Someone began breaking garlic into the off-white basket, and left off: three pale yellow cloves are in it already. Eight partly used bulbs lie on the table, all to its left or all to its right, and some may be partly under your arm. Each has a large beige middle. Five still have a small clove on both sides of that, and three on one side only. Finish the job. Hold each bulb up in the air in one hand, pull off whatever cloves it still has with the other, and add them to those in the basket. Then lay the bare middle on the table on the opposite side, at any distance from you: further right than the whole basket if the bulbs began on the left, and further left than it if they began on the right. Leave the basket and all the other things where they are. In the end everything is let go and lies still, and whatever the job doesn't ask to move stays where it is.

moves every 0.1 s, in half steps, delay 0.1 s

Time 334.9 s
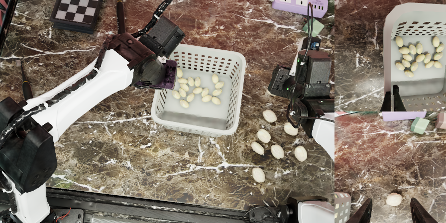C571 R576697345507574567597511477054 L495694341518595525597487480003

L460504503499504508498
L460504503499502508498
L464504500499502510498
L469504498499500510498
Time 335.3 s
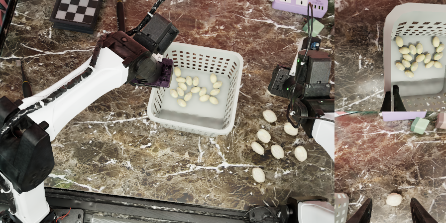C571 R576697345507574567597511477054 L493694342520595525597486478003

L471504496499500510498
L471504496499498510498
L471504496499498510498
L473504495499498510498
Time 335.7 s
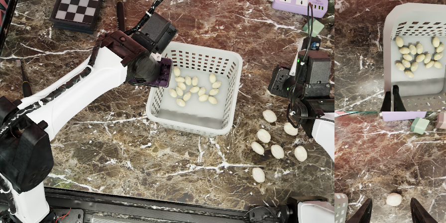C571 R576697345507574567597511477054 L493694342520595525596486478003

L477504495499498510498
L477502497499498508498
L479504497499498508498
L479504497499498508498
L481504496499498508498
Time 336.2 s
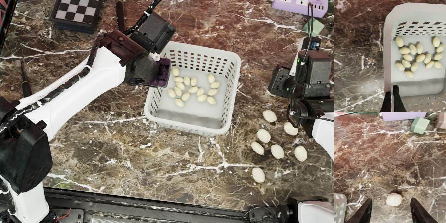C571 R576697345507574567597511477054 L492694343519595525596486477003

L483504496499498508498
L485502496499498508498
L487502496499498506498
L490502497
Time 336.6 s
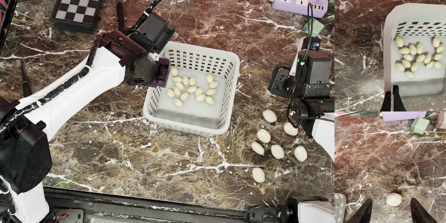C571 R576697345507574567597511477054 L491694343518595526597488477003

L492502497
L492502497
L492502497
L492502497
L492502497
L492502497498498502540
L494502497498498502540
L498500496498498500534
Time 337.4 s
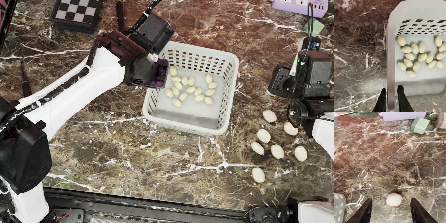C571 R576697345507574567597511477054 L489695342514596524597491478028

L519488504503502494510
L525486505503502492505
L525486505505502491500
L521486507503502492500
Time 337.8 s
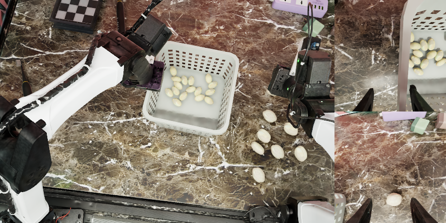C571 R576697345507574567597511477054 L487696341511597523598494479049

L519488508503502492500
L514472502503502492500
L505462493
L496440484
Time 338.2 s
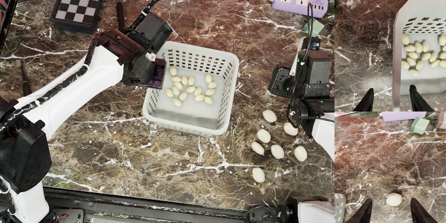C571 R576697345507574567597511477054 L488694342514596524597491479049

L487420475
L476406471
L468404466
L470436469
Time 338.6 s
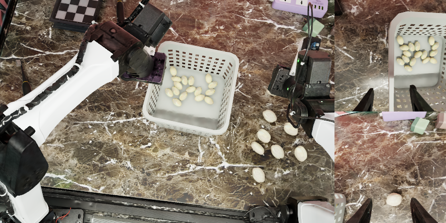C571 R576697345507574567597511477054 L488684341516595526597489478049

L475468475
L481492480495500505500
L486496486495500505500
L489496489
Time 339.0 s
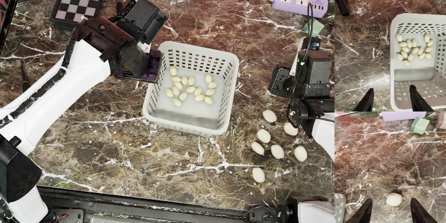C571 R576697345507574567597511477054 L487679339516595525597489478049

L491494493
L496494497
L498492498
L498492500
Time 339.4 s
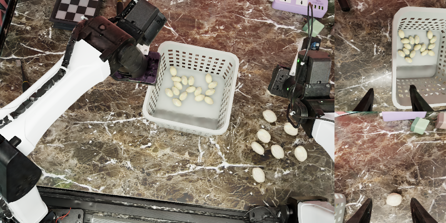C571 R576697345507574567597511477054 L485679338515596523597491478049

L500492502
L500494502
hold
hold
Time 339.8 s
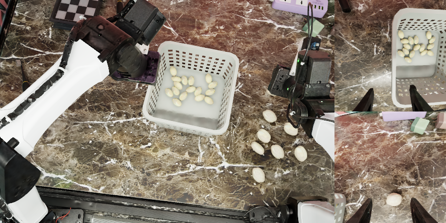C571 R576697345507574567597511477054 L485678338515596524597490478049

hold
hold
hold
hold
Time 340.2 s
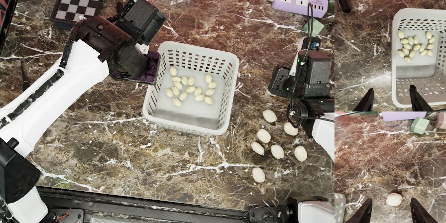C571 R576697345507574567597511477054 L485678338515596524597490478049

hold
hold
hold
hold
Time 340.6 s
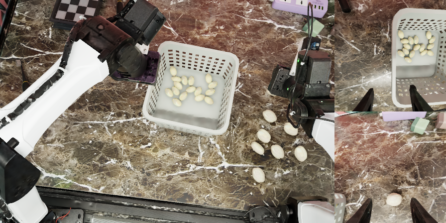C571 R576697345507574567597511477054 L485678338515596524597490478049

hold
hold
hold
hold
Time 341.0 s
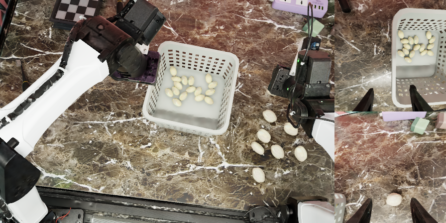C571 R576697345507574567597511477054 L485678338515596524597490478049

done
